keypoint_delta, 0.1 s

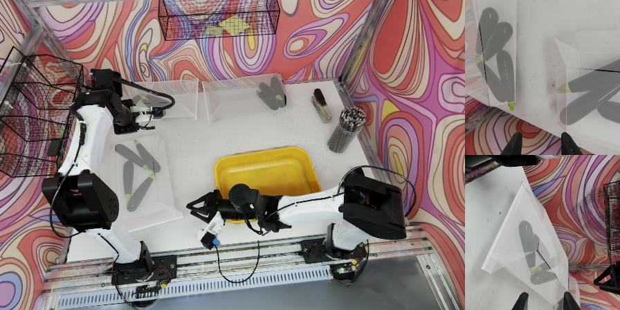R -133 708 231, -96 26 9, -22 -93 31, 29. L -353 661 517, -9 89 44, 16 45 -88, 29. Camera 865, -2 86 50, 100 3 0

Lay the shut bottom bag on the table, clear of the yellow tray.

done
